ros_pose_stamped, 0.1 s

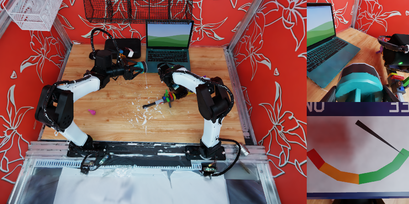R 323 -199 57, 17 -44 -88, -92 -39 2, 33. L 393 53 200, 42 -87 -27, -86 -47 20, 62. Camera -154 -33 869, 46 0 -89, 2 -100 1
right_pose: {position: {x: 0.3232, y: -0.1992, z: 0.0575}, orientation: {x: 0.809, y: -0.534, z: 0.201, w: 0.142}}
right_gripper: {position: 0.0330}
left_pose: {position: {x: 0.3931, y: 0.0530, z: 0.1997}, orientation: {x: 0.713, y: -0.353, z: 0.477, w: 0.374}}
left_gripper: {position: 0.0616}

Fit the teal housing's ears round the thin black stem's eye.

right_pose: {position: {x: 0.3243, y: -0.1992, z: 0.0644}, orientation: {x: 0.809, y: -0.530, z: 0.210, w: 0.145}}
right_gripper: {position: 0.0210}
left_pose: {position: {x: 0.3930, y: 0.0529, z: 0.1997}, orientation: {x: 0.713, y: -0.353, z: 0.477, w: 0.374}}
left_gripper: {position: 0.0504}
